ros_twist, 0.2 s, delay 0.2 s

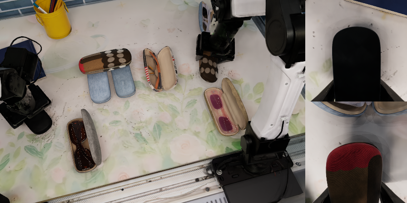R 356 -320 23, 16 12 -98, -33 -93 -17, 62. L 297 243 28, 28 17 -94, 49 -87 0, 62. Camera -143 -11 694, 50 -12 -86, -25 -97 -1

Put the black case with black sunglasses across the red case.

right_twist: {linear: {x: 0.003, y: 0.008, z: 0.102}, angular: {x: -0.01, y: 0.02, z: 0.06}}
right_gripper: {position: 0.045}
left_twist: {linear: {x: 0.000, y: 0.000, z: 0.000}, angular: {x: 0.00, y: 0.00, z: 0.00}}
left_gripper: {position: 0.045}
